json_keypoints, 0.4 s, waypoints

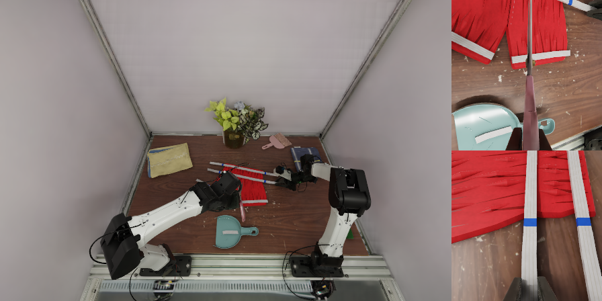R 383 -212 25, 13 71 -69, 98 -21 -2, 12. L 216 29 160, 29 -40 -87, -7 -91 40, 9. Camera -98 64 895, 63 0 -78, 0 -100 0
{"right": {"points": [366.5, -297.7, 107.2, 367.1, -208.9, 24.9, 398.3, -215.5, 24.2]}, "left": {"points": [181.5, 77.1, 264.8, 215.2, 15.8, 166.2, 217.2, 42.3, 154.6]}}

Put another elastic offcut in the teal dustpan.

{"right": {"points": [369.4, -285.1, 140.2, 367.7, -210.4, 45.4, 394.3, -215.6, 44.7]}, "left": {"points": [184.1, 25.4, 257.3, 224.0, -31.1, 158.7, 224.1, -13.0, 150.4]}}
